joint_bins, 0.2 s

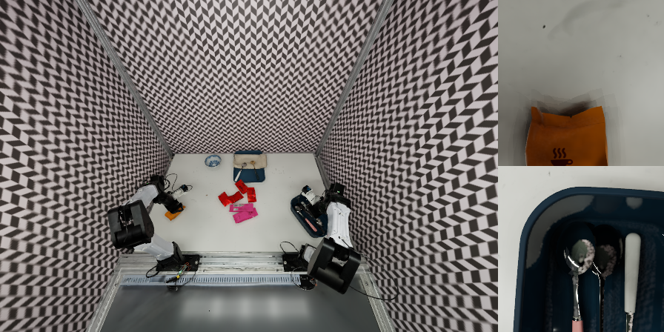R joints -29 67 48 -57 -22 -59, 231 -357 125, 37 21 -90, 54 -84 2, 33. L joints 21 92 58 -49 11 63, 281 376 58, 14 -15 -98, -68 -73 1, 78. Camera -112 -53 899, 63 1 -78, 0 -100 -1

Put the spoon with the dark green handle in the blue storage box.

157 135 133 142 138 165 96 128 128 128 128 128 128 217
